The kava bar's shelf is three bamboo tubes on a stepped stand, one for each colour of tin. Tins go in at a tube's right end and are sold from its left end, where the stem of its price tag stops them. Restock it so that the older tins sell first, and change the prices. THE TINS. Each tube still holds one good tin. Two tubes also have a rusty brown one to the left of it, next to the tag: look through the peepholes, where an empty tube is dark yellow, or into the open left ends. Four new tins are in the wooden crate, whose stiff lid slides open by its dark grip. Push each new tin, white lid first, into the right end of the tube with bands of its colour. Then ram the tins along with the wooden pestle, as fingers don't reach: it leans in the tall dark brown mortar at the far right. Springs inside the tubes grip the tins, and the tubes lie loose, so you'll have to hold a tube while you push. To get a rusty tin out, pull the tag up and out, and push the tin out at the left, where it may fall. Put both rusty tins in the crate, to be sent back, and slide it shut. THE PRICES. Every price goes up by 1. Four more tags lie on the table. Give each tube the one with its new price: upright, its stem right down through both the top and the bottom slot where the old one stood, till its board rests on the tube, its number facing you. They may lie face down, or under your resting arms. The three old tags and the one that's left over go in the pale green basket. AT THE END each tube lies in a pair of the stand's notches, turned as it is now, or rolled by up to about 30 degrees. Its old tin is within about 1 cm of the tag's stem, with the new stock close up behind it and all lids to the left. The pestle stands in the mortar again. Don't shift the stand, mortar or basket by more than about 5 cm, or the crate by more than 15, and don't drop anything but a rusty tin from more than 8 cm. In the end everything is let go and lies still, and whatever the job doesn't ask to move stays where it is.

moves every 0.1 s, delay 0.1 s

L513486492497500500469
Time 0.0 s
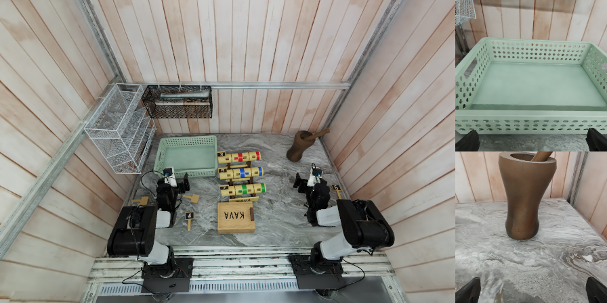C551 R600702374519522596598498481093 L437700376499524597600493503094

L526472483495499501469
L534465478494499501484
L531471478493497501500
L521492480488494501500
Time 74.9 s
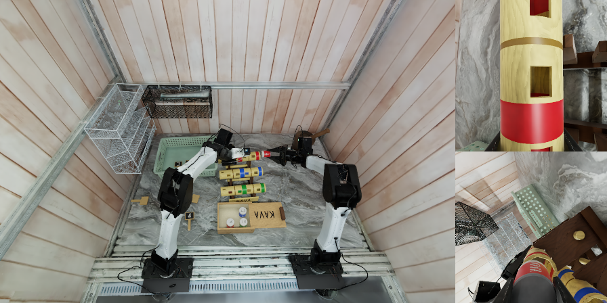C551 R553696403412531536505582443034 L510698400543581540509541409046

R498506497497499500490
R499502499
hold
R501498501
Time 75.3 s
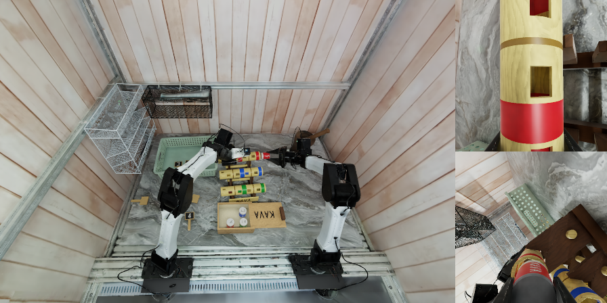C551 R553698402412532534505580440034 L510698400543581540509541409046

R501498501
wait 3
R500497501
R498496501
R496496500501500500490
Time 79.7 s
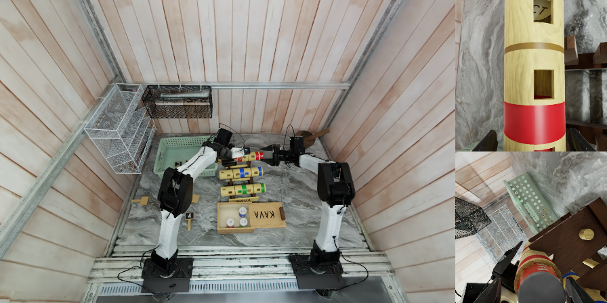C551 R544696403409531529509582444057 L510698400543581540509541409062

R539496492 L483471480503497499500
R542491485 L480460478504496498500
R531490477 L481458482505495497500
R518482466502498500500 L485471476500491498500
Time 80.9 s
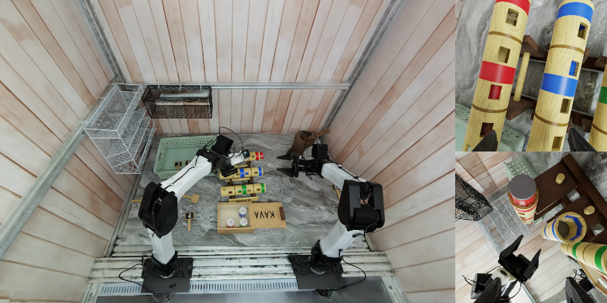C551 R559684378410531532508582443057 L506687379537583542533530411062

R480486461 L487501463490480501500
R479488464 L487500463489480501500
R479490466498502500500 L486501463490481501500
R476491471498503499500 L486501462489480501500
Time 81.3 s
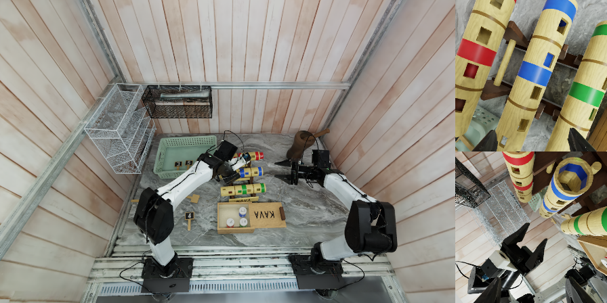C551 R553677365409529530508582444057 L507687369532586540547521415062

R473492474498504499500 L485502461489480502500
R472493478498504499500 L485502463489480502500
R470494481498505499500 L484503463490480502500
R469494484498506499500 L483505462489480503500
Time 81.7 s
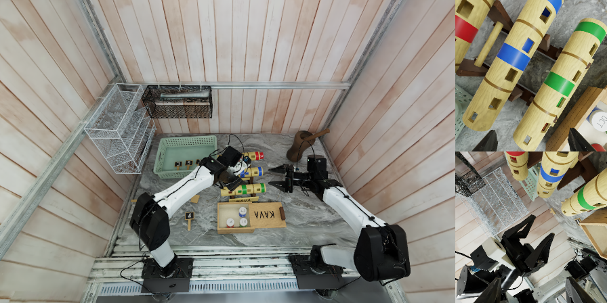C551 R541673353408529528509582443057 L507687358528589535562511422062

R469494487498507499500 L483505463490481503500
R482498496499507499500 L483507460488479503500
R495501505500508499500 L482509456487476503500
R502504509500507498500 L482513454486474502500
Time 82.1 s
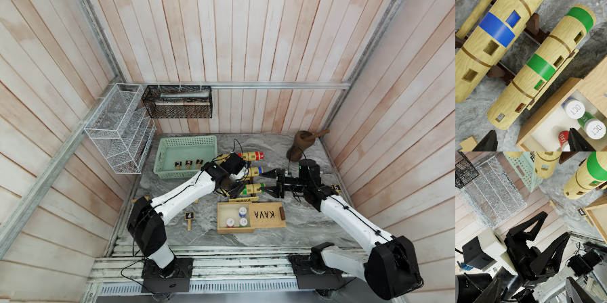C551 R533670347408530527509581442057 L507687349525592530572503431062

R503505508500506498500 L482516454485473502500
R503504506501505499500 L481522457485472503500
R502504505501504499500 L482525459485472503500
R502503504501503499500 L482528463486474503500
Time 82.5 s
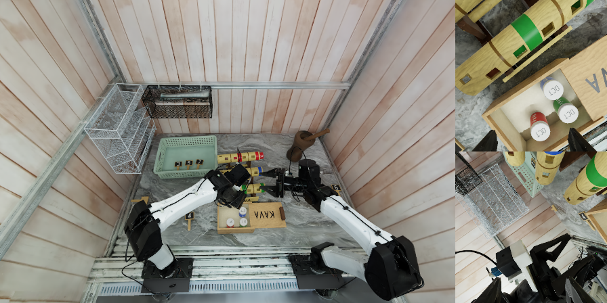C551 R533671349410531531507580441057 L506693335519596521587493452062

R501500503 L483527468487476502500
L485522474490480502500
L488513482494486501500
L490510485496488501500
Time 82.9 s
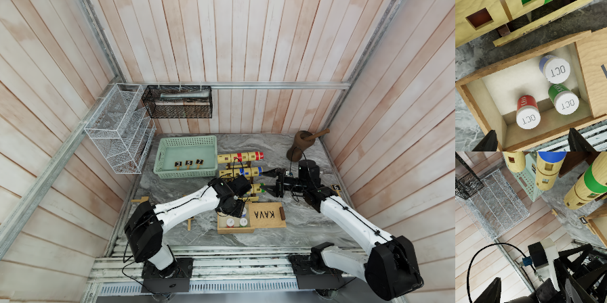C551 R534672350411531533506581441057 L504700328515598513595489469062

L490509487496490501500
L489511486496491502500
L489510487496492503500
L489510487496493503500
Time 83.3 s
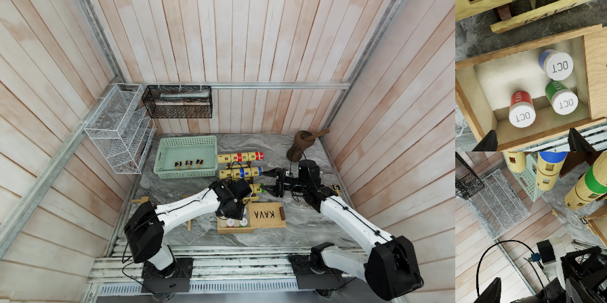C551 R534672350411531533506581441057 L505703325516598510597487478062

L489509488497494503500
L488511487496494503500
L487511487496494504500
L487508490497496504500
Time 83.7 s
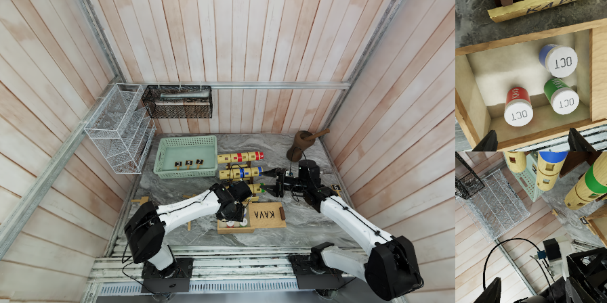C551 R534672350411531533506581441057 L505705323517598508598485485062

L488505492499497504500
L487504493499498504500
L487504493499499505500
L486504493499499505500
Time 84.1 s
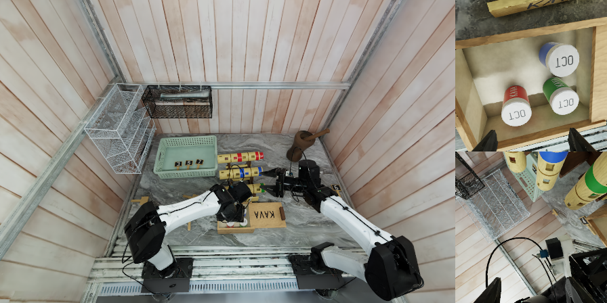C551 R534672350411531533506581441057 L505706323517598508598484487062

L486504493499500505500
L487503494499500505500
L489501496500500504500
L493500498
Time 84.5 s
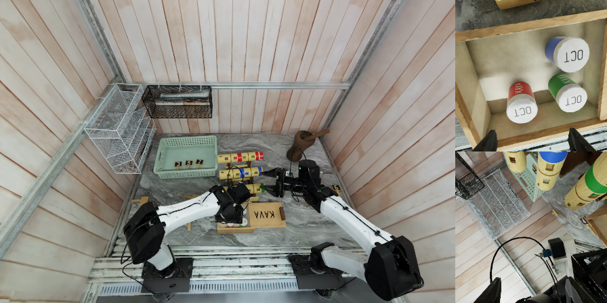C551 R534672350411531533506581441057 L503707321515599506598486488062

L495501499
L497501500
hold
hold
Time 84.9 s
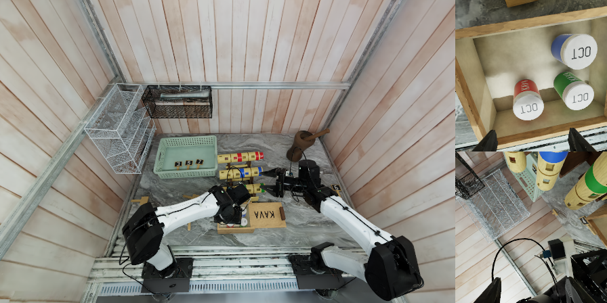C551 R534672350411531533506581441057 L502707321513599507598488487062

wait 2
L501510500498500503491
L501518501496500505491
L501519501496500506495
L502521501496500506500
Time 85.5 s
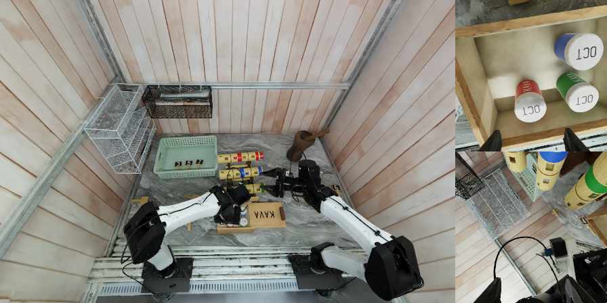C551 R534672350411531533506581441057 L501710321509599505599491488054

L503518502496500505500
L504516502497500504500
L504512503498500503500
L506509504498500502500
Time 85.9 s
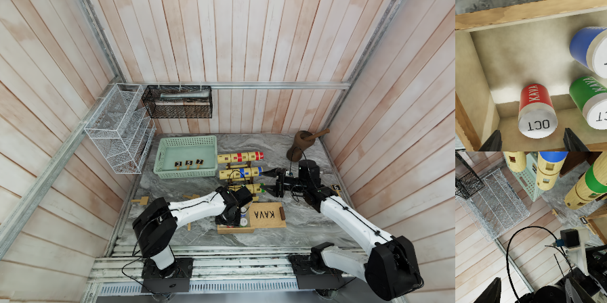C551 R534671349411531533506581441057 L500715320503600501599497488054

L506508504
L507510504498500502500
L506510504498500502500
L506511504498500502500
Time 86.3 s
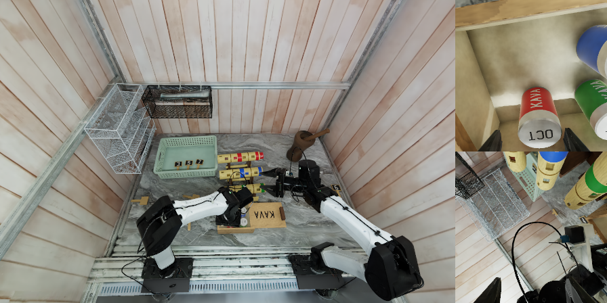C551 R534671349411531533506581441057 L501717320501600499599499488054

L507508504
L507504505
L507502505
L507501505
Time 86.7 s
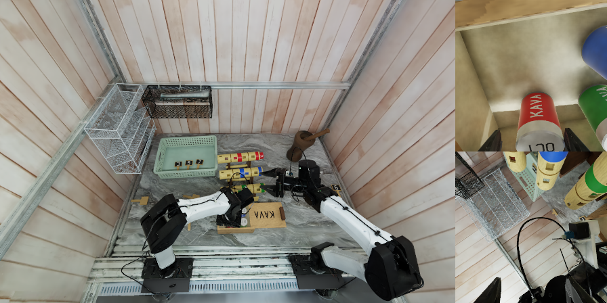C551 R534671349411531533506581441057 L501718320500600499599500488054

L506502504
L506502504
L505502503
L503501502
L502500501
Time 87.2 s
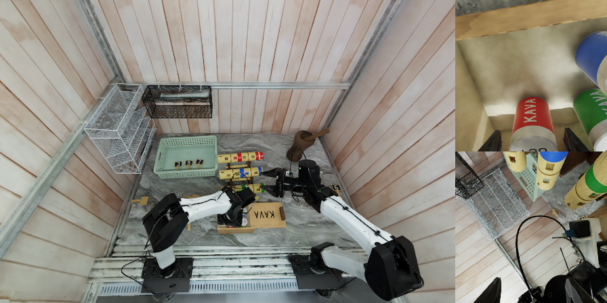C551 R534671349411531533506581441057 L502719321500600499599500488054

hold
hold
hold
hold
L500501499500500500469
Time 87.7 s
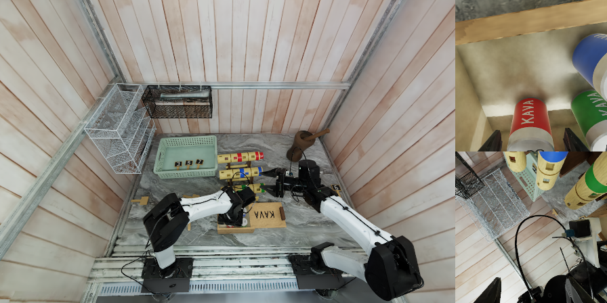C551 R534671349411531533506581441057 L502719321500600499599500488054

L500500499500500500469
L500500499500500500485
L499500499500500500490
L499501499500500501490
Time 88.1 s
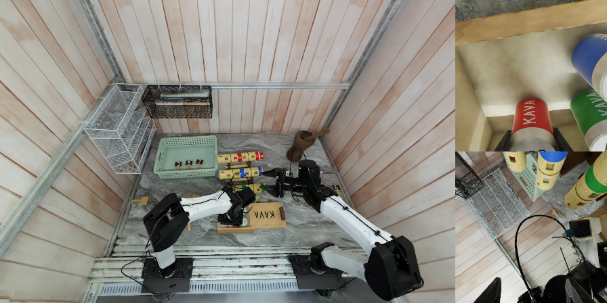C551 R534671349411531533506581441057 L503719321500600499599499488034

L499500500500500501490
L498484500503500495490
L498468499507500490490
L496453499510499485490
L496444499512499482490
L487446495510500485490
L478453489507502489490
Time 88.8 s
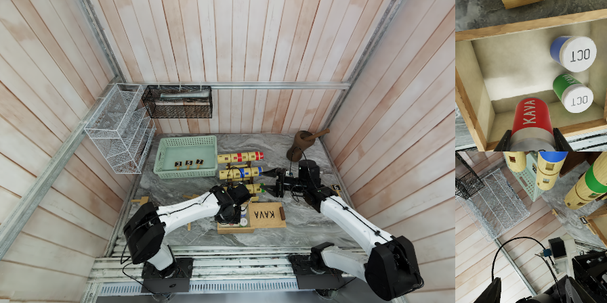C551 R534672349411531533506581441057 L502705321516598509598485487034

L481467495507505488490
L488477504508507486490
L498485512510510483490
L508485516512512480490
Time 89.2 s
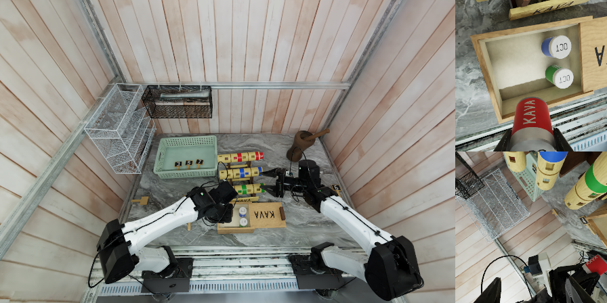C551 R534672349411531533507581441057 L497694320529595515595474483034

L514481519515513477490
L518476521516513475490
L520474522517514473490
L521472522518514473490
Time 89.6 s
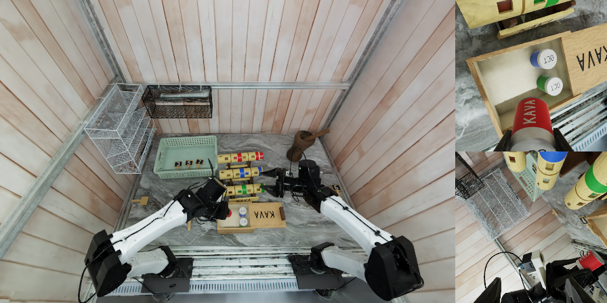C551 R534672349411531533507581441057 L497692325545587519588460473034

L521471522519515473490
L521468521520515472490
L521465522520515471490
L521463521521515471490
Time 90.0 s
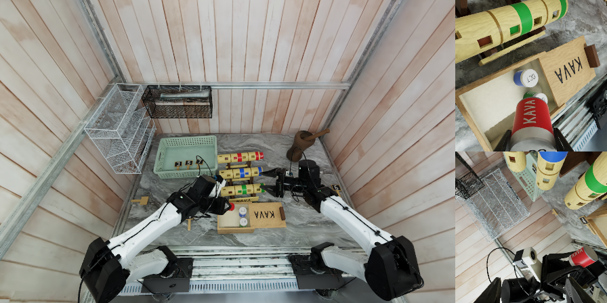C551 R534672349411531533507581441057 L499690330564574522575446462035

L521461520522516470490
L521460519523516470490
L520460519523516471490
L519460518523516471490
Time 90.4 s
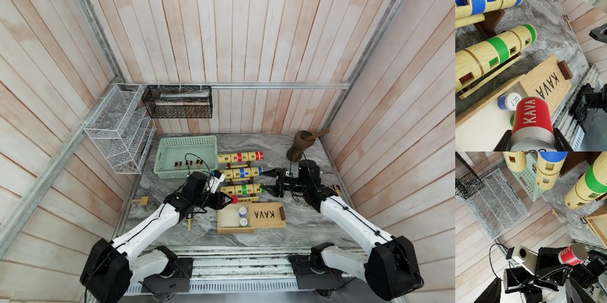C551 R534672349411531533507581441057 L502686336581555522558436450035

L517459517523516471490
L515458516524516471490
L514456515524515471490
L513455513525515470490
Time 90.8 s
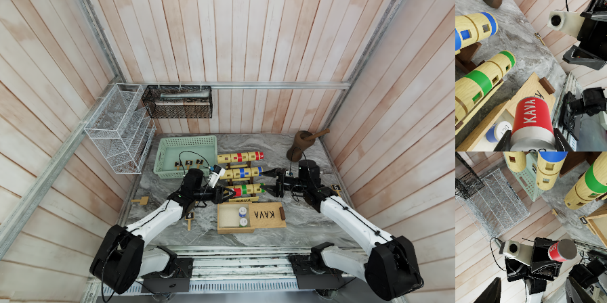C551 R534672349411531533507581441057 L507682344594530518534430437035

L515458507522512475490
L515460502520510481490
L514462498518508485490
L512466497516506488490
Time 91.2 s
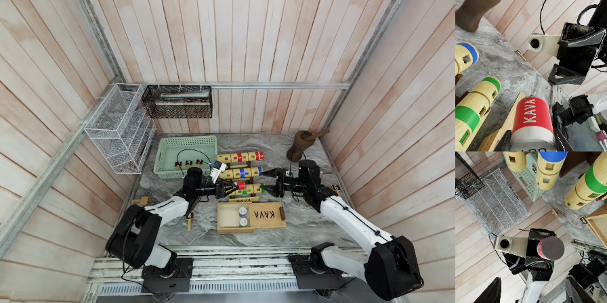C551 R534672349411531533507581441057 L510679348598514513519431430035

L512471497514505490490
L512473498513504491490
L511473500513504492490
L511473501512503492490
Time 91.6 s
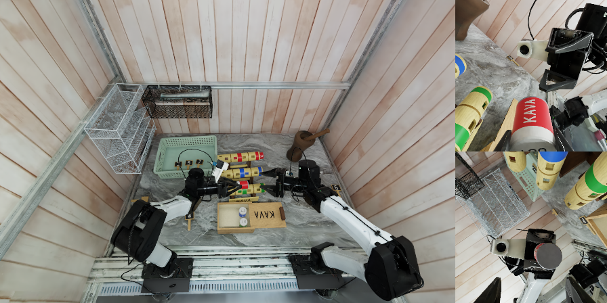C551 R534671349411531533507581441057 L513677347599508511513433427034

L508474500512503493490
L505476499511502493490
L503477498510502494490
L503479498510501495490
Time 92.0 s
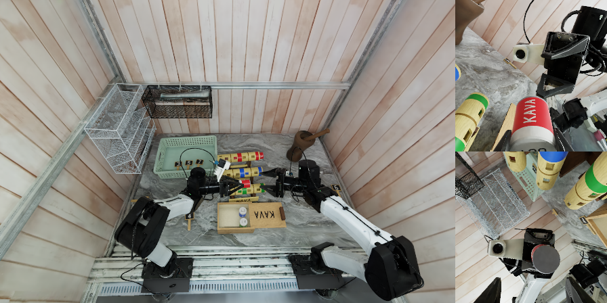C551 R534671349411531533507581441057 L515676348599506509511434425035

L502479498510501495490
L502479498510501495490
L502480499509501495490
L501484499508501496490
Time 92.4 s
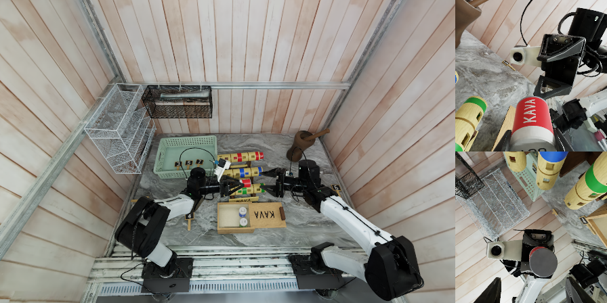C551 R534671349411531533507581441057 L516674348600504509510436423035

L500488499505501497490
L500494498503501499490
L500497499
hold
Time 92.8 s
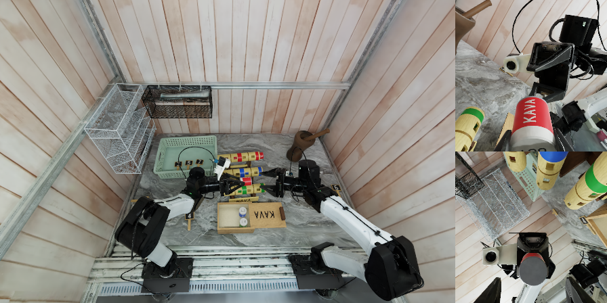C551 R534671349411531533507581441057 L516671348600501508507440420035

hold
hold
hold
R491500499
R482500498
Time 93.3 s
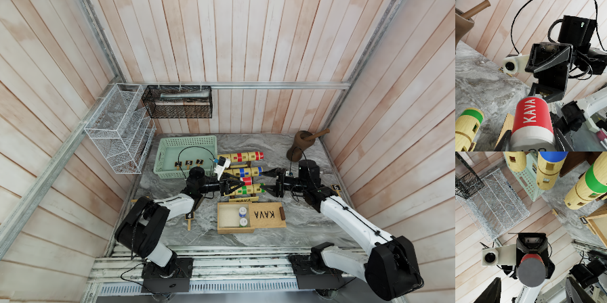C551 R533671349411531533507581442057 L516671348600500508507441420035

R484500500
R486500505 L500502500
R488501509500504501500
R489501509500504501500
